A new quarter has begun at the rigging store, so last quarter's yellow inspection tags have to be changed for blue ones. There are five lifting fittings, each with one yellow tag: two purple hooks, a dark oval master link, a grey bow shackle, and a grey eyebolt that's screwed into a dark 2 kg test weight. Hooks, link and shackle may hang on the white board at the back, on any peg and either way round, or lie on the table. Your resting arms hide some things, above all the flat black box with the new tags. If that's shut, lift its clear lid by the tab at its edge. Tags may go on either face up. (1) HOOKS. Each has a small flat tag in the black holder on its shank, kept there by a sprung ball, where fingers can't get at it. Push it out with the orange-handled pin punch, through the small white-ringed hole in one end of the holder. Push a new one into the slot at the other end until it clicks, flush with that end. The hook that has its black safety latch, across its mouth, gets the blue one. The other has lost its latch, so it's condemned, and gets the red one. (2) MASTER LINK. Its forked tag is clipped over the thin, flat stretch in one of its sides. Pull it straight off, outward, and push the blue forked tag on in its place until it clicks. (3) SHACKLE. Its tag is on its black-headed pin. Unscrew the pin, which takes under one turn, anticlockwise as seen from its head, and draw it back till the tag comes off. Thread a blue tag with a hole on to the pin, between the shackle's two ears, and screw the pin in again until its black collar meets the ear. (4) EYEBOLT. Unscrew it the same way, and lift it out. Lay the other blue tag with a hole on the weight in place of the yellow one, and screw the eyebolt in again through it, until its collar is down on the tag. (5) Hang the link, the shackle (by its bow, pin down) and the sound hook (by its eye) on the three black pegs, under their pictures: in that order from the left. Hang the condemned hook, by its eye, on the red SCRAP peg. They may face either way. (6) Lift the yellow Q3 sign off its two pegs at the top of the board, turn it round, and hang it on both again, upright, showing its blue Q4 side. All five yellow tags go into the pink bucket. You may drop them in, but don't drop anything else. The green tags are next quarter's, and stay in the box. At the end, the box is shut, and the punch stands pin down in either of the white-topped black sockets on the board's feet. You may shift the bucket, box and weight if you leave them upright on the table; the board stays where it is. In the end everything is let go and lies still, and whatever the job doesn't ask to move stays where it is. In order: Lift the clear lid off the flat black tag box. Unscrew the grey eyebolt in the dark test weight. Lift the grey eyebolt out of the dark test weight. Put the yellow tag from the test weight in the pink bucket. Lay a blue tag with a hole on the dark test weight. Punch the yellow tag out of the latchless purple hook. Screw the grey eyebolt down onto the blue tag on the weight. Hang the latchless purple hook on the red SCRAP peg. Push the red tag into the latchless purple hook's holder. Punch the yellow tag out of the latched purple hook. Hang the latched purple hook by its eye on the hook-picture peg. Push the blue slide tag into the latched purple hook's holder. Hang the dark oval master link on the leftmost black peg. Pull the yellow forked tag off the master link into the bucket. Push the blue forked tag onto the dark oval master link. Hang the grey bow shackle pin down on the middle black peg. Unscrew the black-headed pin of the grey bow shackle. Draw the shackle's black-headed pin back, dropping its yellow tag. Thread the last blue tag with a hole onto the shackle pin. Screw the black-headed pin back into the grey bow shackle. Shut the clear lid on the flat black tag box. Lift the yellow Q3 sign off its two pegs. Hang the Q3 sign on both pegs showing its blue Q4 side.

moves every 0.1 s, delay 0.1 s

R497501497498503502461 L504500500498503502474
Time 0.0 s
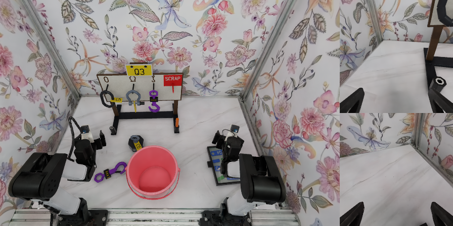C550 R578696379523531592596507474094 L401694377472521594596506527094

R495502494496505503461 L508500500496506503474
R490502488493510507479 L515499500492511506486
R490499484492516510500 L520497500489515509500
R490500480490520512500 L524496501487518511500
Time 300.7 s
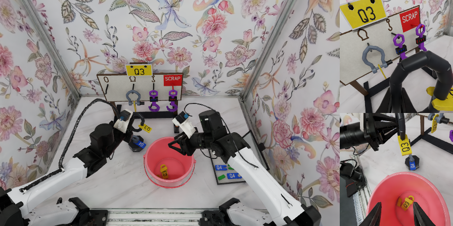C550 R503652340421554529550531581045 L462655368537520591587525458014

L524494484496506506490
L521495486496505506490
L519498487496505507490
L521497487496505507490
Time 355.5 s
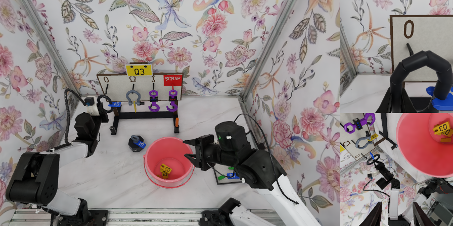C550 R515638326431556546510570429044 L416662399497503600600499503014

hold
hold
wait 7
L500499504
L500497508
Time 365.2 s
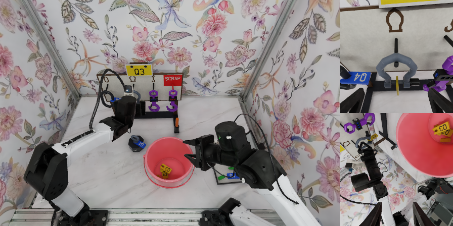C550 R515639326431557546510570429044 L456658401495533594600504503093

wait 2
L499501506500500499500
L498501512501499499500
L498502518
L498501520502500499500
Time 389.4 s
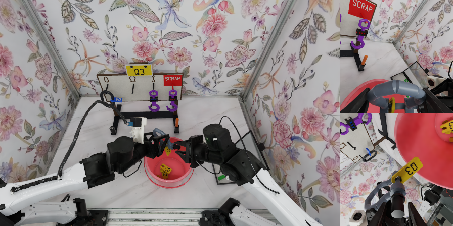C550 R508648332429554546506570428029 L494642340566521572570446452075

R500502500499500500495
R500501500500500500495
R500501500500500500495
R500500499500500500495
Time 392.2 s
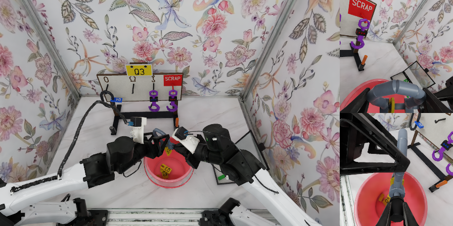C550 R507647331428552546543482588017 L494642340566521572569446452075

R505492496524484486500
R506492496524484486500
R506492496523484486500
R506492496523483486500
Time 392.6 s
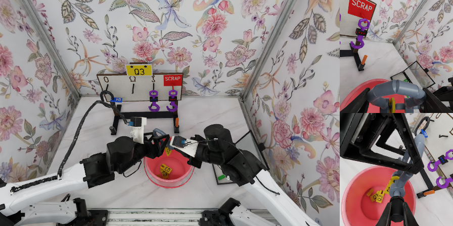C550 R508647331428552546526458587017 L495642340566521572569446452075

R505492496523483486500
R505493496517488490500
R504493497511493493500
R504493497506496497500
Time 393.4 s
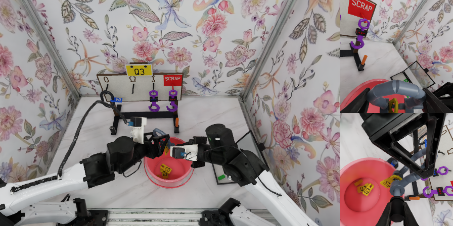C550 R509646330428552545507440580017 L495642340566521572569446452075

R501496498
R500496499
R500497499
R499497500
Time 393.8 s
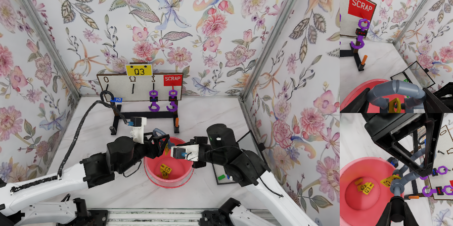C550 R510646330428553546506440580017 L495642340566521572569446452075

R499498500
R499498500
R499498500
R499498500
R499498500
R499498500
R499498500
R499498500
R499498500
R499498500
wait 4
R498498499501501500500
R497497497501502499500
R501496498496507502500
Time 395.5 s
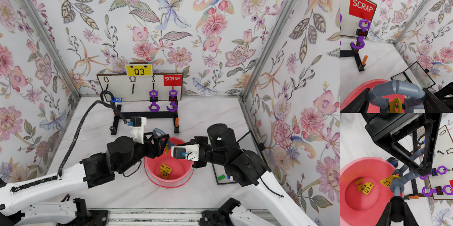C550 R510645329429553546507439579017 L494642340566521573570446452075

R504495497491510506500
R506494496486513509500
R507494495484514511500
R506497497471523520500
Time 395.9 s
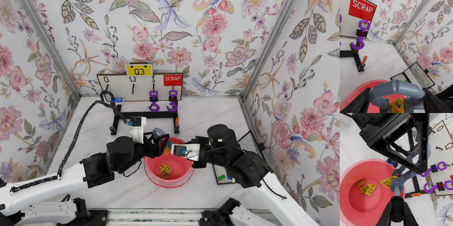C550 R510643329430552548517447583017 L494642341566520573569446452075

R504499498458532528500 L501502500
R502501499448539535500 L500503500
R502502499443543538500 L500503500
R502502499440544540500 L499503501
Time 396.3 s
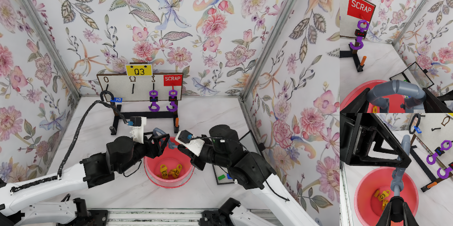C550 R511642329430552549553492584017 L495641340566520572569445452075

R502502500439546541500 L499503501
R501502500438546541500 L500503500
R501502499438546541500 L499503501
R501502500438546541500 L499502501
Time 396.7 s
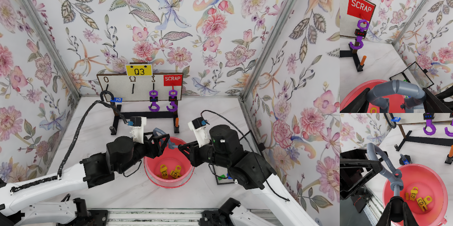C550 R512643329431553550572556541017 L495642340566520572569445452075

R501502500439546542500
R500501500455534530500
R500501501472522519500
R500500501486512510500
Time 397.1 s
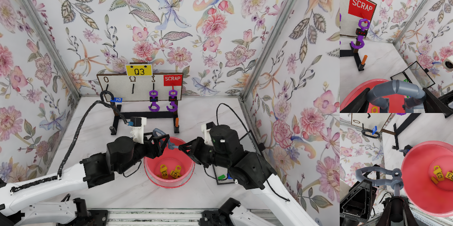C550 R513644329432554549554583483017 L494642340565521573570446453075

R500500501493506505500
R500500501497503502500
hold
hold
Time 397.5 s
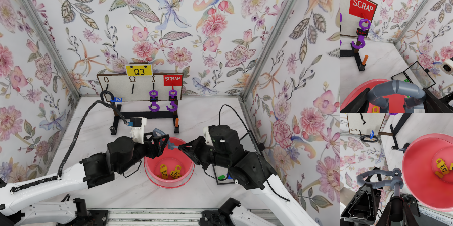C550 R513644329432555549549583476017 L494642340565521573570447453075

hold
hold
hold
hold
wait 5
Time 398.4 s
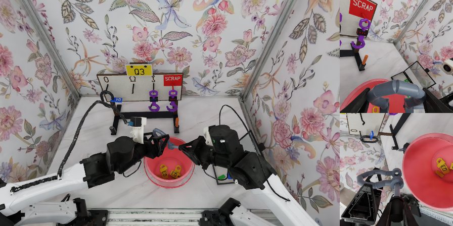C550 R513644329432555549549583475017 L494642341566521572570447452075

hold
hold
hold
hold
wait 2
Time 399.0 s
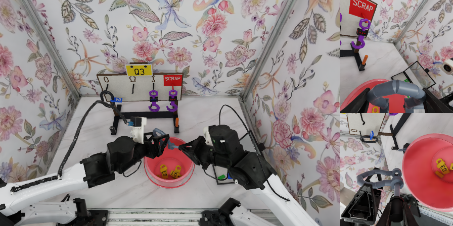C550 R513644329432555549550583476017 L494642341566521573570446452075

hold
R501499501499498501500
R502498502499495502500
R499499501503491499500
R496501500509488495500
R493505500513486491500 L500504499
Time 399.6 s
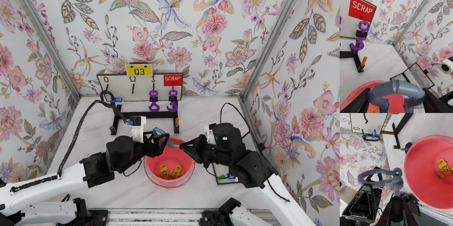C550 R513642330430553548551584482017 L494641341566520573569446452075

R492506501515485490500 L500504499
R492506502517485490500 L500503499
R491506503517485490500 L501502498
R492506502529477483500 L501502498
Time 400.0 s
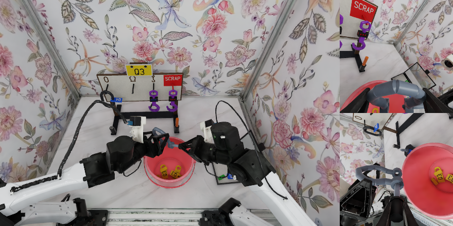C550 R512643330430554547561579501017 L494642341565520573570446453075

R493506502541468475500 L501502498
R494505501551461470500 L501502498
R494505501556457466500 L502502498
R495505501559456465500 L501502498
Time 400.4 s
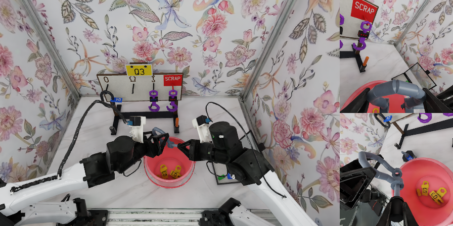C550 R511643330429553547571550550017 L494642341564520574570447453075

R495505501560455464500 L501502499
R495505501560455464500
R495506501560454463500 L501502499
R495506501560455463500
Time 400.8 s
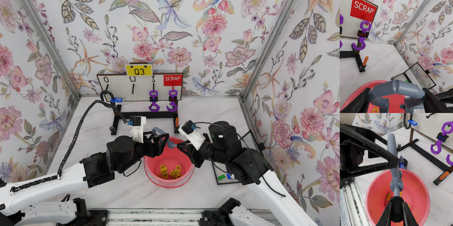C550 R510643330428552546547487588016 L494642341565520573570446453075

R496507501560455463500
R496506501560455463500
R496506501560455463500
R496507502543467473500 L500502500
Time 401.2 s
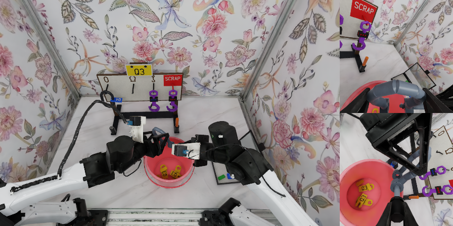C550 R510643329427552545494430572016 L494641341565520573570446453075

R497506501527479484500 L500503500
R497506501513489493500 L500503499
R497506501506495497500 L500503499
R497506501502497499500 L500502499
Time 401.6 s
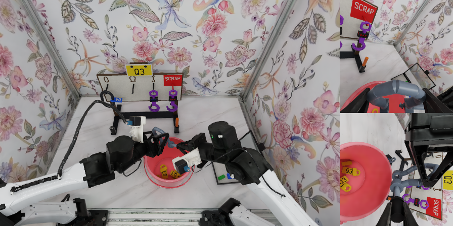C550 R510644329427553544472419552016 L494641341565520574570446453075

R497505502
R497504501
R498503501
R498501501 L501498499
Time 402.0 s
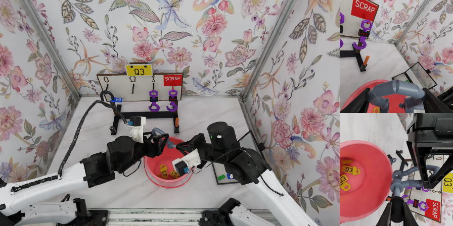C550 R509645329427553543470419550016 L494643341564522573571447454075

L501497499
L502496499
L502496499
L501496499
L501496499
L502496499
L501496500
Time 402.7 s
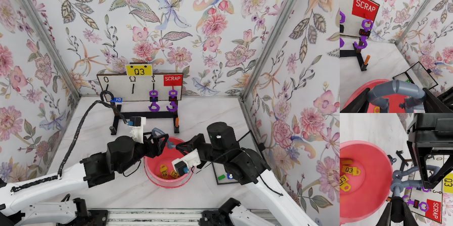C550 R509645329427553543471419551016 L493643341564522574571447454075

L501497499
L501496499
R500497500502502499500 L501497499
R502496499503504497500 L501497499
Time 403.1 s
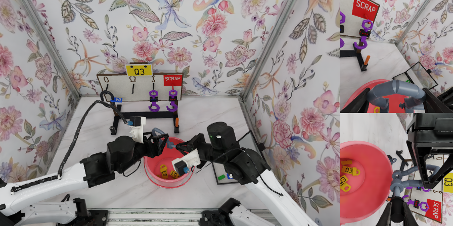C550 R509645329427553543471419551016 L493643341564522574571447454075

R500498501499508500500 L502497499
R498500503494510504500 L502497499
R497500503493509505500 L502497499
R498499503479518515500 L502497499
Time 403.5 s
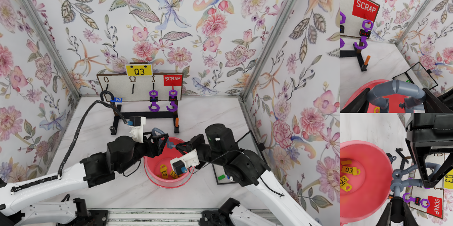C550 R509645329430554547476420555016 L493643342564522574571447454075

R498498502467527524500 L502497499
R498497501456535532500 L502497499
R498498501451539535500 L502497499
R498498501448541537500 L502498499
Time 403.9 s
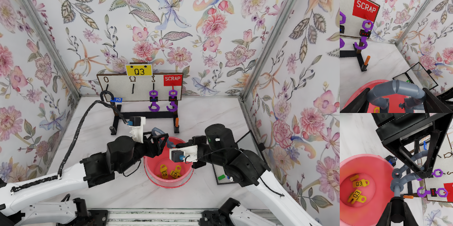C550 R509645330430553548513443581016 L493643342564521574571447454075

R498498501446542538500 L502498499
R499498501446542539500 L502498499
R499498500445542539500 L502498499
R498498500460530528500 L502498499
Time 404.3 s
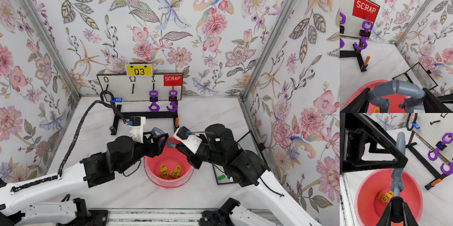C550 R509644331431553549559501581016 L493642342564521574571447454075

R498499500475519518500 L502498499
R499498500488509509500 L502499499
R499499500495504504500 L502499499
R499499500498502502500 L501499499
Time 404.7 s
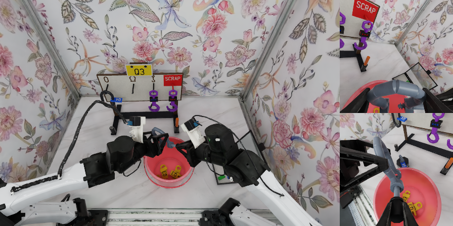C550 R509644331431553550569526568016 L493642342564521574571447454075

hold
hold
hold
hold
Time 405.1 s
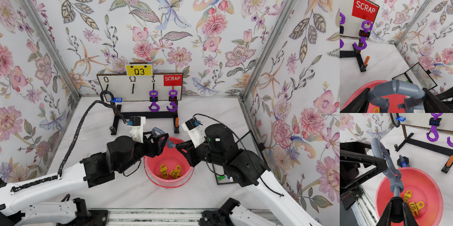C550 R509644331431553550569528566016 L494642342564521574571447454075

R500498500499498500500
R501497501498497500500
R499498501503493496500
R496499500508489493500
R497499500521481484500 L501499498
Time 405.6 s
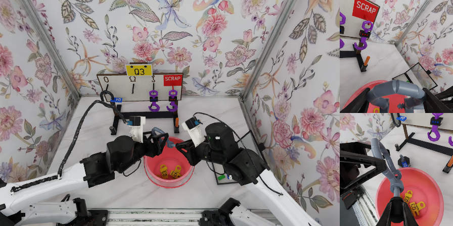C550 R509644332430553548568527569016 L493642342564521574571447454075

R499499499532473478500 L502499498
R499499499540467473500 L502499498
R499499499544464470500 L502499498
R499498499546463469500 L502499498
